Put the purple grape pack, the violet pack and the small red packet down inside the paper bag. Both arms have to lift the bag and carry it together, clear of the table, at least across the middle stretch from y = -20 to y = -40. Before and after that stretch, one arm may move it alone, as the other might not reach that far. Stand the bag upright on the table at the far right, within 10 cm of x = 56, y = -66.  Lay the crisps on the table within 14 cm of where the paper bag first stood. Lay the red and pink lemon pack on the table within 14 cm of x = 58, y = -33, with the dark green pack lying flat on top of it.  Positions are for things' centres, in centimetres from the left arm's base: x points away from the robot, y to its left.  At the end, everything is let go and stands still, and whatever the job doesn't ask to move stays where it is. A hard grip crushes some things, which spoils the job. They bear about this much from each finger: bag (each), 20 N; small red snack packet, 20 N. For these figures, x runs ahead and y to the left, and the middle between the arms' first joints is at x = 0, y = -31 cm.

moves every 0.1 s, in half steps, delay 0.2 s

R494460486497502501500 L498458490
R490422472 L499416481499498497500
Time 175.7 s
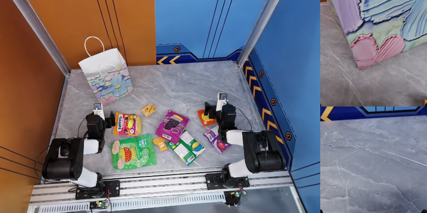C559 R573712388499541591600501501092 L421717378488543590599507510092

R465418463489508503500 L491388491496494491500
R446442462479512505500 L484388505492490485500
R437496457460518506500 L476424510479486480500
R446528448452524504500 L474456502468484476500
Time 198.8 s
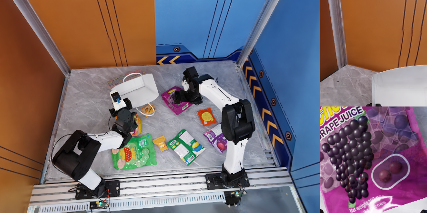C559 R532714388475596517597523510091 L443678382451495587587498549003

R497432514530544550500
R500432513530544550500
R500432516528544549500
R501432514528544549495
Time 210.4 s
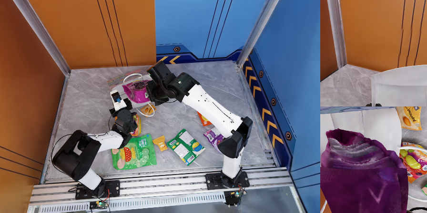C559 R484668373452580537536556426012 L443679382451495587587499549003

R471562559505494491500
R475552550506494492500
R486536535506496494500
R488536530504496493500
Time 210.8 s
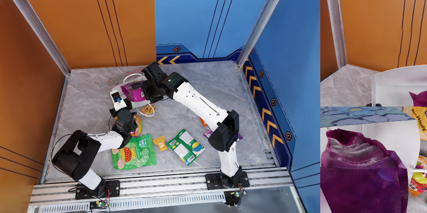C559 R479677381454581536540556427012 L443679382451495587587499549003

R491536529504496493500
R490540531502496492500
R491544529500498491500
R493544526500498491500
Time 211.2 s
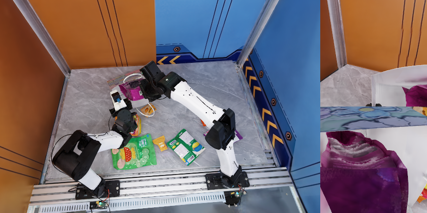C559 R477678383453580537541557429012 L443679382451495587587499549003

R494542524500498491500
R497540523500498491500
R497538523500498491500
R499536520500498491500
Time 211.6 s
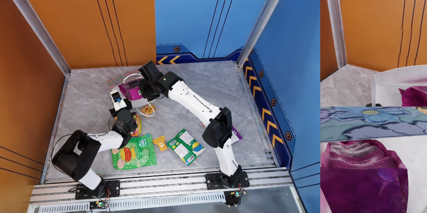C559 R475681386453580537542557430011 L443679382451495587587499549003

R500534516499500493500
R502530513499500493513
R502530513499500493513
R505532512498500492509
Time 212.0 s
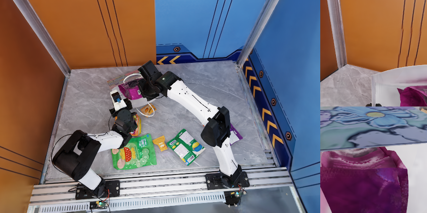C559 R475681387453580538543558431015 L443679382451495587587499549003

R507536508497500489500
R509540505494500490500
R508538502494500490500
R508526498496502491500
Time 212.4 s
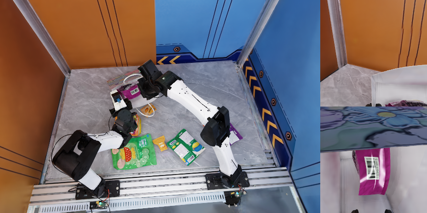C559 R474682388453579538543559431024 L443679382451495587587499549003

R509514496497502494500
R506508497
R505504496
R504502497
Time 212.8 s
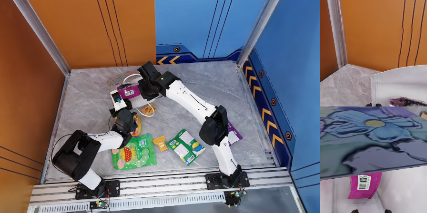C559 R475685388455581537544556430024 L443679382451495587587499549003

hold
hold
hold
hold
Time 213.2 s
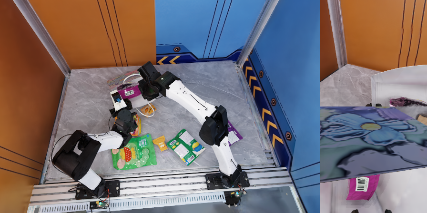C559 R475685388456582537545556430024 L443679382451495587587499549003

R514476474498502504500
R529450450497506505500
R544426431496506507500
R550390427502506513500
R557400431506498510500
R568434437506490501500
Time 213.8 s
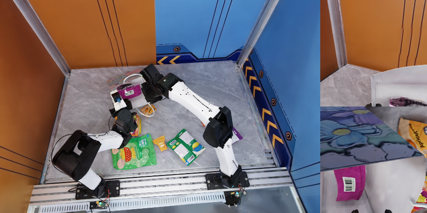C559 R482681382458583535543553427024 L443679382451495587587499549003

R577482453504480488500
R581510468506470480500
R565512480506472485500
R568510484509468484500
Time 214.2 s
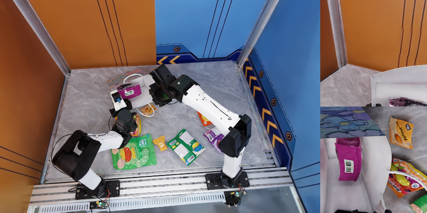C559 R492676374459584535549553431024 L443679382451495587587499549003

R567504481512462486500
R558498481511464488500
R564498482514462487500
R564502482514460487500
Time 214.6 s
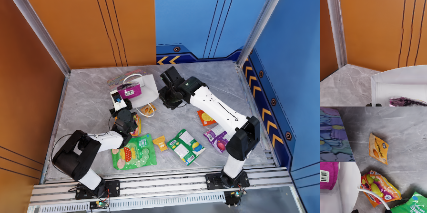C559 R505682372465588531563547438024 L443679382451495587587499549003

R558504481511464488500
R559502486514462487500
R562506486515460485500
R556506485511464488500
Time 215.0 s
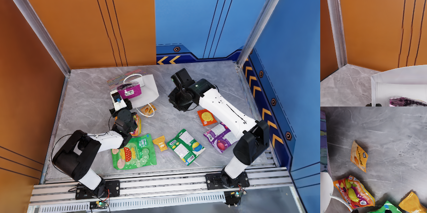C559 R515685371468590529576542450024 L443679382451495587587499549003

R562506486512462486500
R562506486513460484500
R557506483511464488500
R560508485512462486540
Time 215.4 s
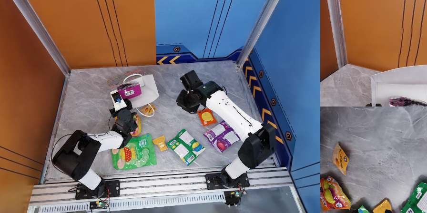C559 R526690369474593527586535464024 L443679382451495587587499549003

R565510485513460484540
R557508487512464486540
R558510488513462484529
R562510490516458483520
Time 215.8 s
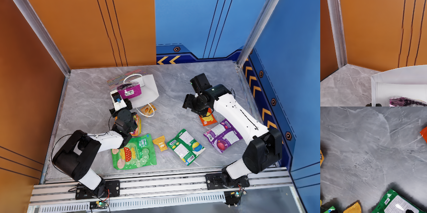C559 R538694367479594526594527478071 L443679382451495587587499549003

R558510490515464485506
R563510493515462485500
R564510496516460483500
R556508498515464485500
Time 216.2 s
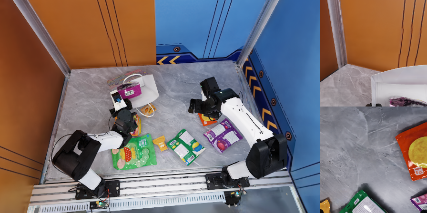C559 R548698365483595525598519494091 L443679382451495587587499549003

R559512495516462483500
R563512497517460482500
R558510497517464484500
R550518504517466484500
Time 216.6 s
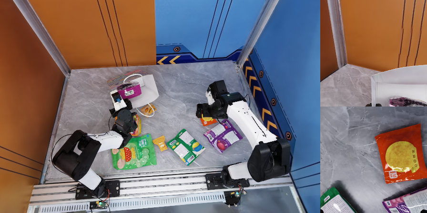C559 R559702364488596526599510509091 L443679382451495587587499549003

R537526511516468488500
R529526513515474490500
R515524519512480495500
R500522525513486498500
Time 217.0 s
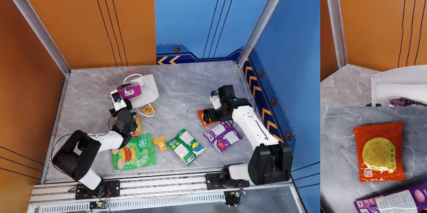C559 R568708363492596527597501522091 L443679382451495587587499549003

R494522524511492501500
R493522521508494502500
R492518519505496503500
R492514519505498503500
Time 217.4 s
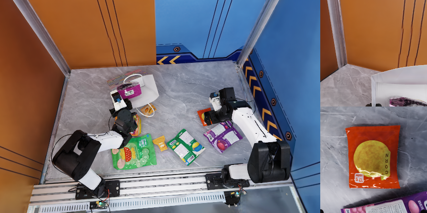C559 R569712365493595529596499527091 L443679382451495587587499549003

R492514514505498503500
R493516512504498505500
R493516510504498505500
R493510510504498505500
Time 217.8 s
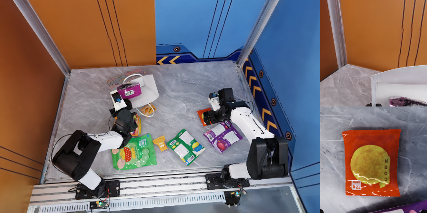C559 R569715366493595530596498527091 L443679382451495587587499549003

R492504507504498505500
R492498507504498505500
R493498505
R492500502
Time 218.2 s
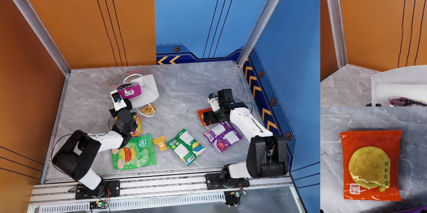C559 R569716367493595531596498527091 L443679382451495587587499549003

R494500503
R494500503
R495498502
R493498501
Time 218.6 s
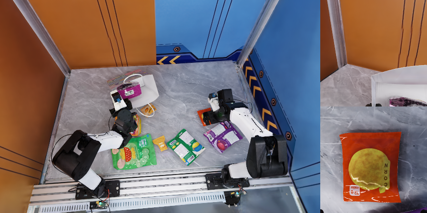C559 R569716367493595532596498527091 L443679382451495587587499549003

R496498500
hold
hold
hold
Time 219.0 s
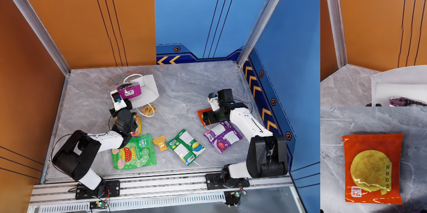C559 R568716368492594532596499528091 L443679382451495587587499549003

hold
hold
R497524505
R495548513
R494564520
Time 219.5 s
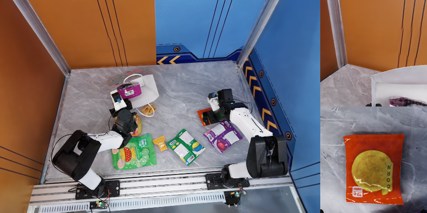C559 R568716368491594532596499528091 L443679382451495587587499549003

R495566527
R494556533
R492552536507502499500
R492534528507502499500
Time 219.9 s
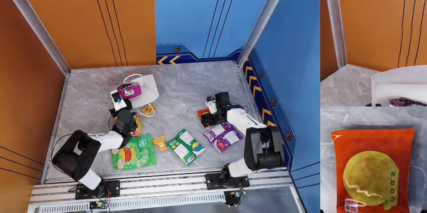C559 R568727369492595529596500528091 L443679382451495587587499549003

R494516520
R497500514
R499498511
R499500506501502498495
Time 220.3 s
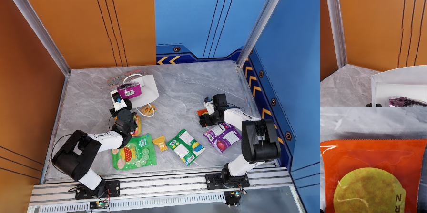C559 R567731372491595531596499529091 L443679382451495587587499549003

R500500504501502498495
R500502504501502498495
R501502503500502500495
R501502503498502499495
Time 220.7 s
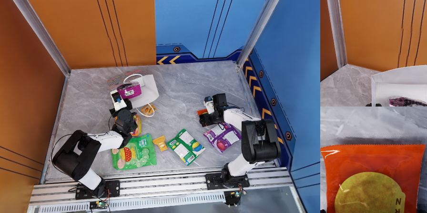C559 R567731372491594532596499528086 L443679382451495587587499549003

R502502501498500499495
R502500501500500500495
R501498503500500500495
R499462502500500500495
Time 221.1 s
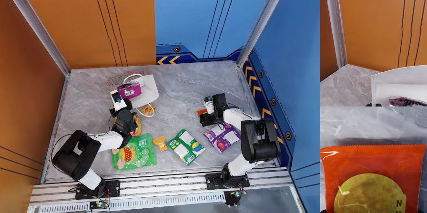C559 R567732372492594532596499528079 L443679382451495587587499549003

R499428502500500500495
R499396502502500501495
R501376498503500499495
R501412489500500500495
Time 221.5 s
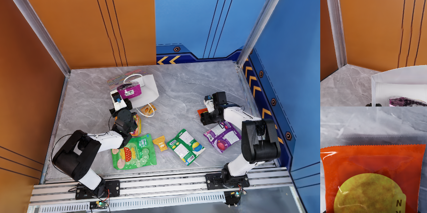C559 R566725374492594532596499528075 L443679382451495587587499549003

R502456479494500499508
R503494472491500500500
R503500477491500500500
R502496488
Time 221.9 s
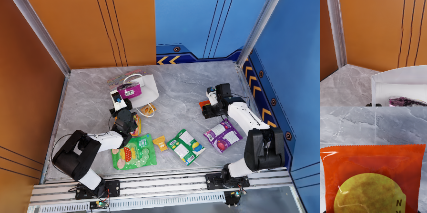C559 R566715374492594533596499528075 L443679382451495587587499549003

R500494491
R500492496
R500492500
R499490502
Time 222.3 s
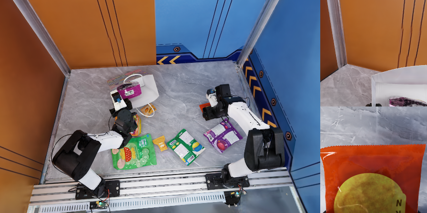C559 R567715372492595530596499528075 L443679382451495587587499549003

R501492503
R501494503
R500496504
hold
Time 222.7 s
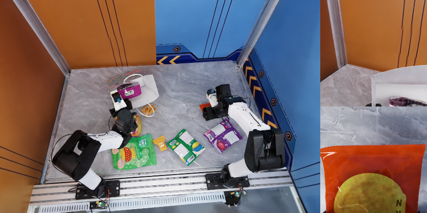C559 R567714372492595531596499528075 L443679382451495587587499549003

hold
R478476511502512510500
R458456519502524522500
R439438524502534530500
R427434522500540538500
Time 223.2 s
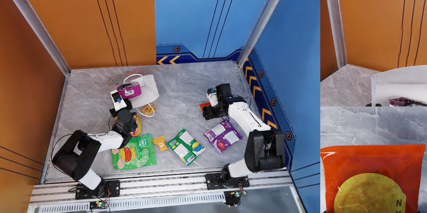C559 R565711374491594533597501523075 L443679382451495587587499549003

R425438517496542541500
R427440513495544543500
R427442513493544542500
R424442514493546542500
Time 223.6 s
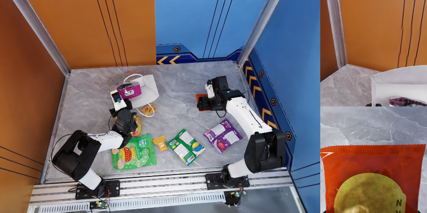C559 R554700379481590539598518506075 L443679382451495587587499549003

R418444513493546542500
R414448513493546542500
R414460508492544541500
R414466508493542539500
